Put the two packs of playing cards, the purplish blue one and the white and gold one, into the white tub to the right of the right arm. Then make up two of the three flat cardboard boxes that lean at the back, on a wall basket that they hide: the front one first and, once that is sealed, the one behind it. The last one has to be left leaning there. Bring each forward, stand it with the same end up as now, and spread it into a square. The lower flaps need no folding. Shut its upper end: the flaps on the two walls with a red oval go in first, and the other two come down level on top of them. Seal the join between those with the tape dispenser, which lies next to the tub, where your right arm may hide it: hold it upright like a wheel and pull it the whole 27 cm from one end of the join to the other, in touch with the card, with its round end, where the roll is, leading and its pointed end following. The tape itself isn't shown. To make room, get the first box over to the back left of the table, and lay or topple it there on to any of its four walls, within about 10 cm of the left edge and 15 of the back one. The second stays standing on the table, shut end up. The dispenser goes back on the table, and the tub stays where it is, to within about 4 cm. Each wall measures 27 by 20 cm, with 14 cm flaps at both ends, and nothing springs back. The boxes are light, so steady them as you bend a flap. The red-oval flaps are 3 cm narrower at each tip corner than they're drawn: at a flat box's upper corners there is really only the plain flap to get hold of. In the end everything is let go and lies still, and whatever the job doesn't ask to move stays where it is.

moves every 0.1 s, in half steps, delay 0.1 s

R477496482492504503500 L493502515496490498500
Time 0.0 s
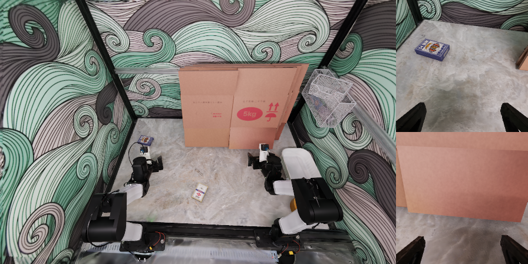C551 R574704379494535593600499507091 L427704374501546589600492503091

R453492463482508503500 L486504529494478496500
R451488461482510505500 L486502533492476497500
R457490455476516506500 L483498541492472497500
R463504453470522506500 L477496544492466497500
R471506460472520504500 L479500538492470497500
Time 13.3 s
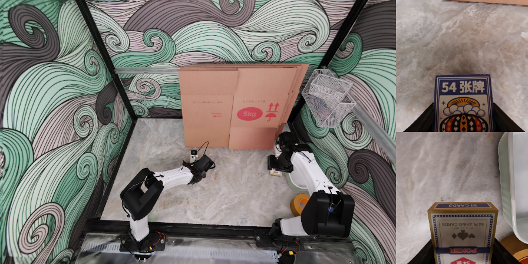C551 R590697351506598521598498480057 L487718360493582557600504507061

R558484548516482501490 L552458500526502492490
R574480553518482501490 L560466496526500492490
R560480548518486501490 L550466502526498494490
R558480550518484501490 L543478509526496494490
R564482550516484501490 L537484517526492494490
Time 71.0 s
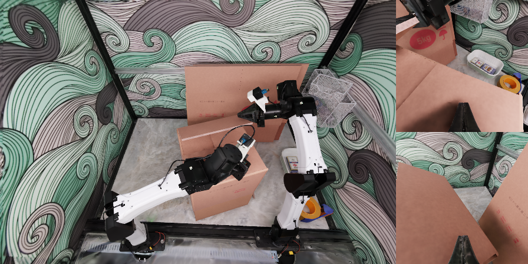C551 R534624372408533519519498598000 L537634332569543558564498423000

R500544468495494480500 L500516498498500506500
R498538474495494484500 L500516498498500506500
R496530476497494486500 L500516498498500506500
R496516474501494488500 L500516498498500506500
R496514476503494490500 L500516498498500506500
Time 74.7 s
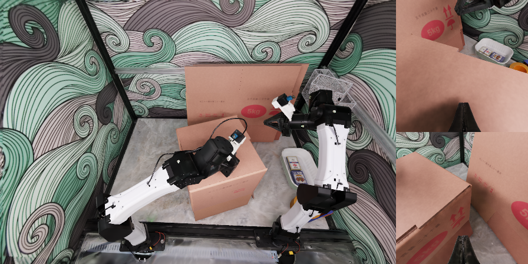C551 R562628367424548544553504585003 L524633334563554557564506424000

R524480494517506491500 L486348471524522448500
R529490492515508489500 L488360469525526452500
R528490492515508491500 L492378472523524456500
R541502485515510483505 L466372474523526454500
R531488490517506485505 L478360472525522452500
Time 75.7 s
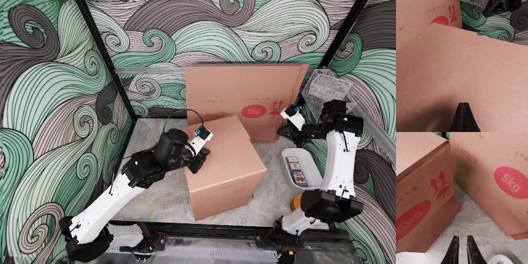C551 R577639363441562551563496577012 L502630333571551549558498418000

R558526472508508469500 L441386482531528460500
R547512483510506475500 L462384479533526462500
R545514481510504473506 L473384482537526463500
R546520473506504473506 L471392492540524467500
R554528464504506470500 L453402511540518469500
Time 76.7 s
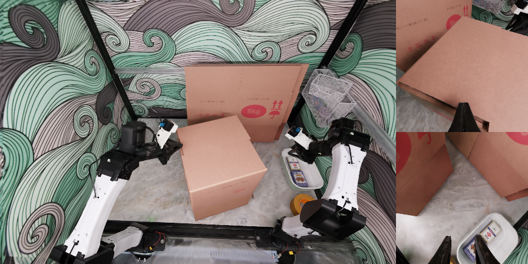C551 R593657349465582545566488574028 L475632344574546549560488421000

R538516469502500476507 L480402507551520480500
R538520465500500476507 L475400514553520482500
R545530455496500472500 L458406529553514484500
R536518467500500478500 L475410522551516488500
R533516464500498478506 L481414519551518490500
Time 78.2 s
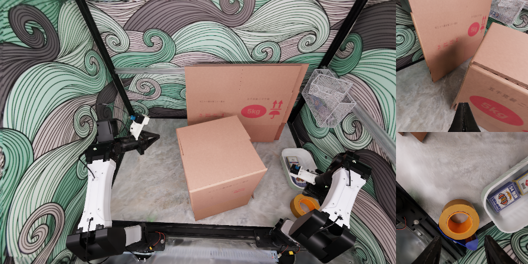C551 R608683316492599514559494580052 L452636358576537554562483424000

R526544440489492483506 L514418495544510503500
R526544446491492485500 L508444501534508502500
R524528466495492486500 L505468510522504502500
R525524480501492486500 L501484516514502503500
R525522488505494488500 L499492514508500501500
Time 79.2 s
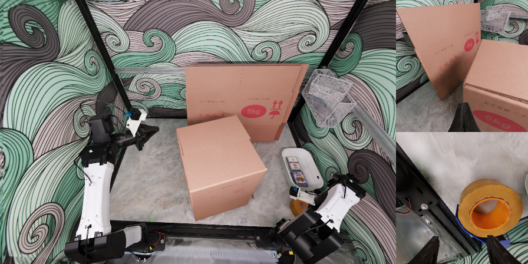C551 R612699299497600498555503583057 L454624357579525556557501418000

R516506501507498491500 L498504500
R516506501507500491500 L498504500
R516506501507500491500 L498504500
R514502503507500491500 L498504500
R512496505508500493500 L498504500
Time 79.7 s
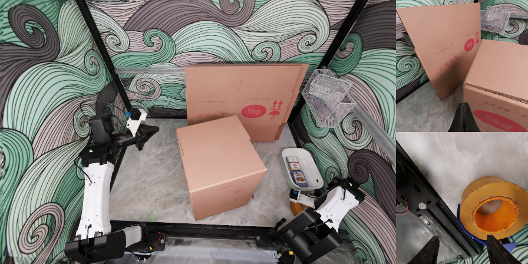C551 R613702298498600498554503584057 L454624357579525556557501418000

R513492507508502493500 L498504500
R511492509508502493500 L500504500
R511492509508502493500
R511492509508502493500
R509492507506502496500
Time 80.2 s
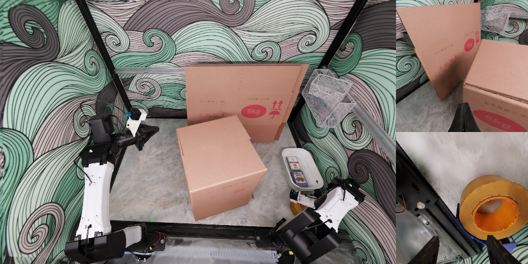C551 R613702298500600498554502584057 L454624357579525556557501418000

R506494506506502498500
R504494506
R502494506
R503494508
R502496506
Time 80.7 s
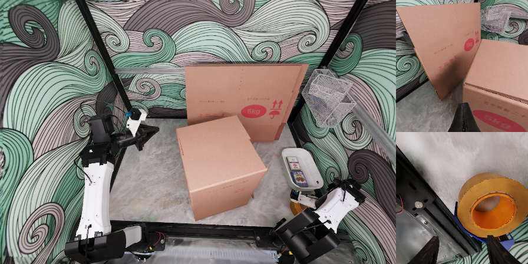C551 R614702298501600500555500584057 L454624357579525556558500418000

R502496504
hold
hold
hold
hold
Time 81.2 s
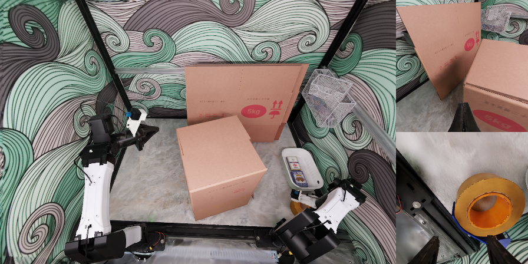C551 R614701299501600501555498584057 L454624358579525556558500418000

hold
R498530502498498500500
R496556504
R494576502
R494562502
R502552504500498498500
R504544506
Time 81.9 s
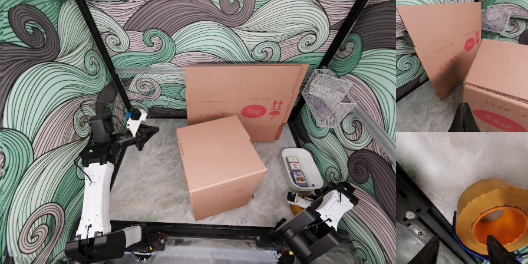C551 R614710299501600501554499584057 L454624358579526556558500418000

R498548502
R496544500
R498538500
R498534500
R496532498
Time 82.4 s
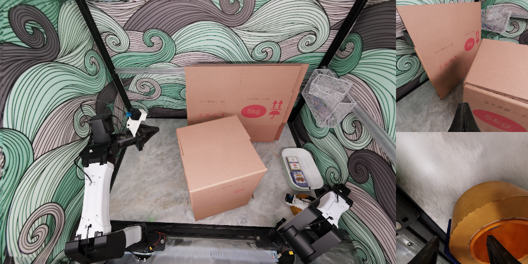C551 R615716299502600502553497585057 L454624358579526556558500418000

R494532498
R492532497
R492528497
R490522497
R490516497
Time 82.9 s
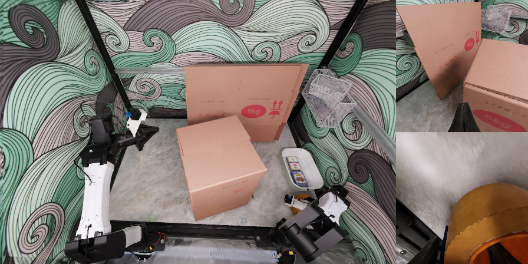C551 R615719300503600502553497585057 L454624358579526556558500418000

R490514495
R487514493
R487514493496500504500
R490512495
R494508496
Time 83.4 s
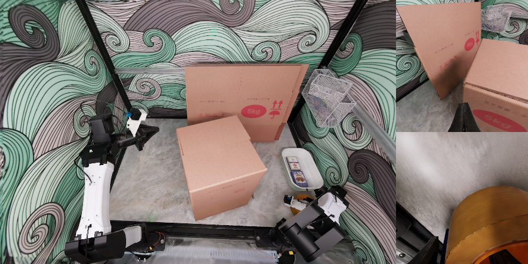C551 R614721300502600502553497585057 L454624358579526556558500418000

R498504498
hold
hold
hold
R500500498498500500460
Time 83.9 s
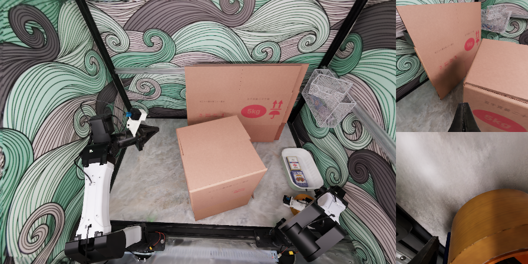C551 R614721300501600501553498585057 L454624358579526556558500418000

R500500498498500500460
R500500496498500500461
R498500498500500500466
R498500498500500500466
R498500498500500500466
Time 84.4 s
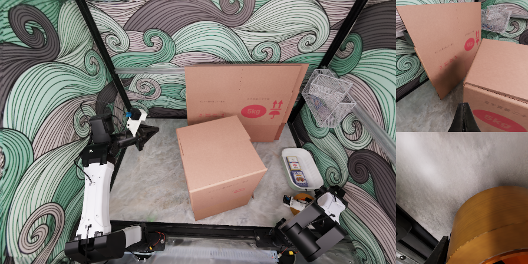C551 R614721299502600501553498585034 L454624358579526556558500418000

R488456503
R478410508
R473370520504504498490
R484346535509510491490
R490364553515522489490
R490388563521534488490
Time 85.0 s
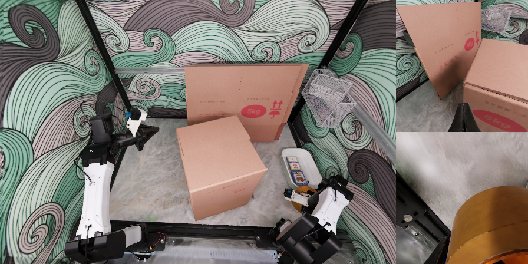C551 R611704304504600503552495585034 L454624358579526556558500418000

R495414573527542490490
R506424584535546487490
R509424594543548487490
R509422604549548488490
R506418610554548492490
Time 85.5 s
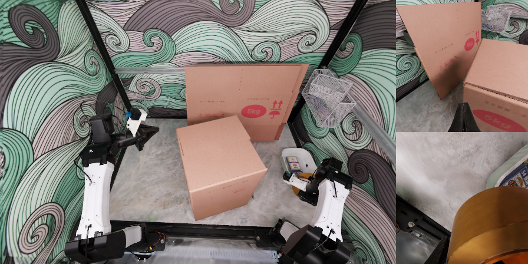C551 R608691315510599513567484573034 L454624358579526556558500418000

R506412614558546494490
R498406616560544498490
R492400617564542501490
R486396617565540507490
R484392615567540509490
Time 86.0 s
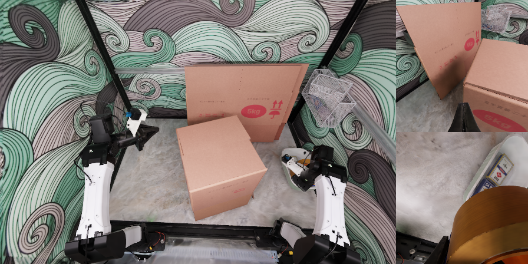C551 R604681330515594531581470551034 L454624358579526556558500418000

R493408593557530506490
R503426570544522501490
R514440551534514498490
R515442545532508494490
R515442545529504492490
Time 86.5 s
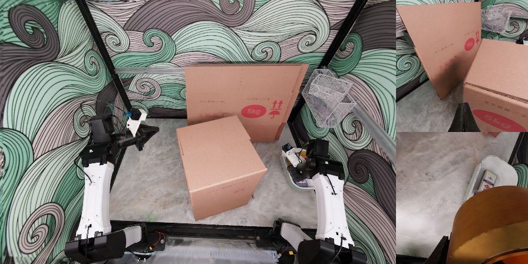C551 R600676337515590541589470534034 L454624358579526556558500418000

R515442543529502492490
R515448541528502492490
R512462531522500492490
R508478522514500495490
R505486512508500497490
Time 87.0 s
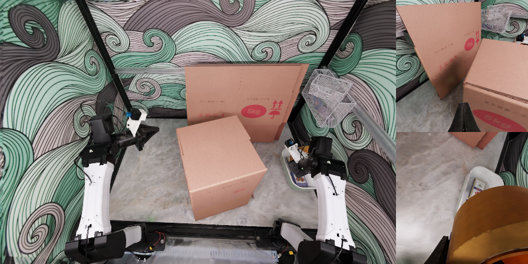C551 R602671342517585550589465530034 L454624358579526556558500418000

R502490506506500498490
R502494502
hold
hold
hold
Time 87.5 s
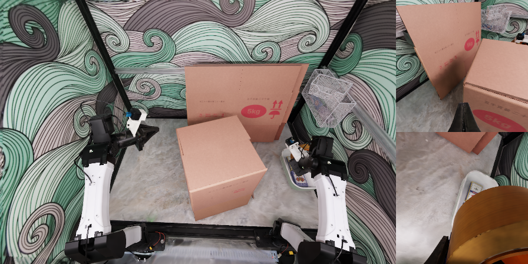C551 R602669343518583553588463528034 L454624358579526556558500418000

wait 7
R493486511509510509490
R490470523519520519490
R484456533528528528490
R481442543534530532490
R479434548537530535490
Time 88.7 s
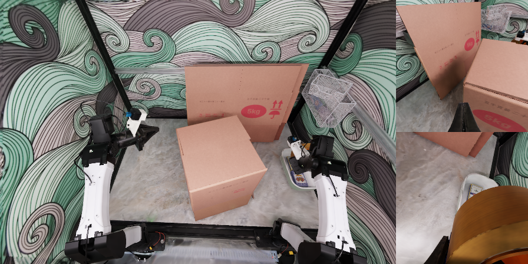C551 R601666345517581556593468518034 L454624358579526556558500418000

R479432548537530539490
R477434546537530541490
R475436546535530544490
R473436544533528546490
R475430544535526546490
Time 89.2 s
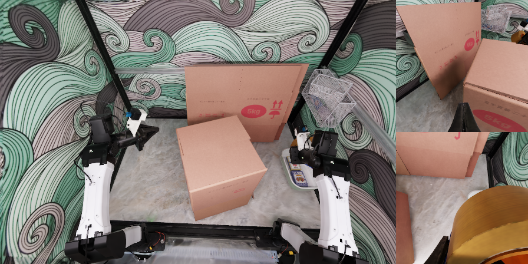C551 R597656351512571569599487496034 L454624358579526556558500418000

R475428544535524548490
R475428542533524548490
R471426540534520550490 L510502499486500497500
R471422540534520552490 L518504497471500492500
R471422538532518552490 L528506496457500489500
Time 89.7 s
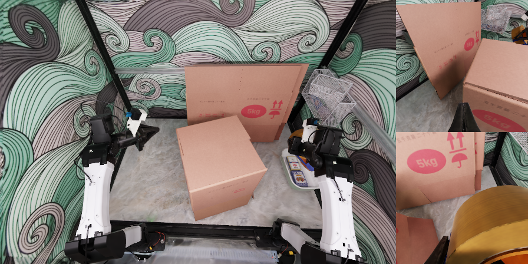C551 R593645356506560580597516480034 L455624357579526555558498418000

R471422536530516554490 L530506496451498487500
R468420534530512554490 L530510494447498486500
R468420534530512554490 L528512492445496486500
R466420530528508556490 L528512492443496486500
R466418528528508556490 L529510492443496486500
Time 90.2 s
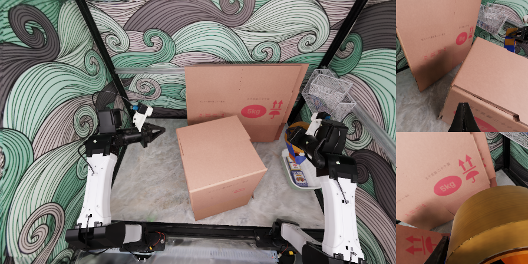C551 R588633360499548588584548475034 L460625357582534546555471422000

R466416527528506558490 L529510492443498486500
R464414525528504558490 L529512490443498486500
R463412521526502558490 L529512490443498486500
R463408519526500558490 L531510488441498484500
R463408515524498558490 L533508488443498484500
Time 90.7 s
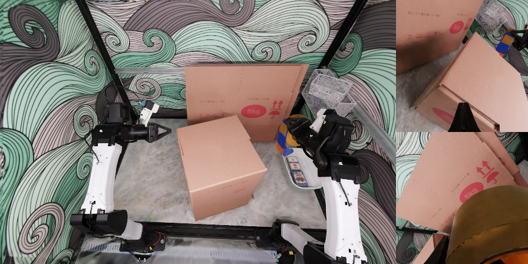C551 R582621362490534593562576479034 L466627357585540534552443436000

R463410513524496558490 L533506486443500484500
R461410509522494559490 L535504485443500482500
R456410505520492561490 L535500485443500482500
R440418498518490557490 L533500484445502482500
R425424491516492553490 L533498484449502482500
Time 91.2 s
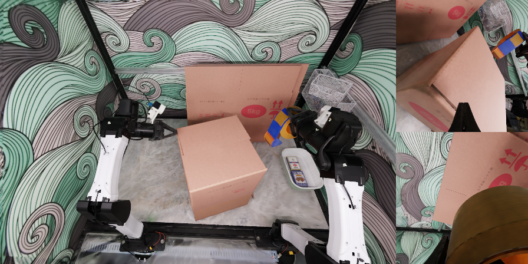C551 R576608362481520596533594487034 L472629357588543522548422459000

R431438491513494543490 L527496484457502483500
R437448484512502533490 L527496484461502485500
R441454482512508525490 L525492488463502485500
R436458480512510521490 L527492490463502485500
R434464481509512519490 L527494490461502485500
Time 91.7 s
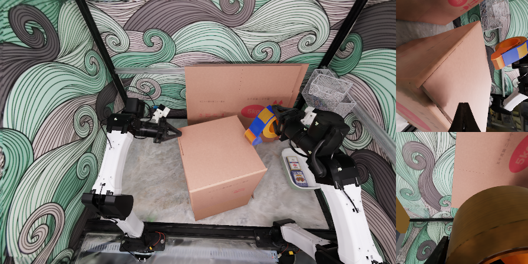C551 R557602358468514594514599490034 L476630356591540513542412480000

R443470486507518518490 L527496490461502485500
R443472490507520518490 L525494490461504485500
R474472502509520515490 L519492491471504488500
R472474506507522514490 L513490491479504491500
R460476503507520514490 L509490489487502493500
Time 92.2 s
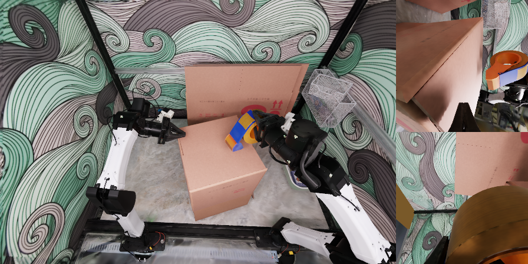C551 R541601352467512593509599490034 L480631356593537506537407497000

R433478493505516514490 L507488489492502495500
R450480498505512514490 L507490491494502494500
R456482501505516514490 L505490492496504494500
R454480497505516514490 L505492492498504496500
R435478491507514512490 L504494496
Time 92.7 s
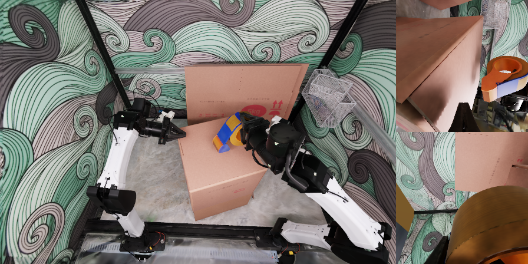C551 R529602350469512594506599490034 L480631355593535504535406501000

R448480496505512512490
R450488498505514510490
R445488494503514510490 L500504502
R431486487505512510490
R443488492503510510490
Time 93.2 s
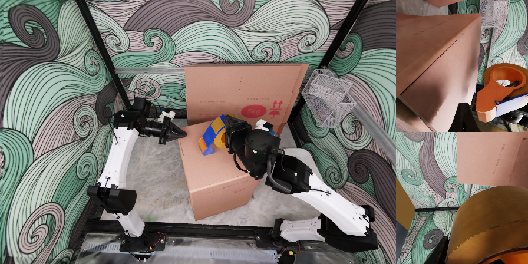C551 R515601346469510595505599491034 L481630354594535503535406501000

R443496494503512508490
R441496492502512506490
R429492485503510508490
R441496488500508506490
R441504490500510506490
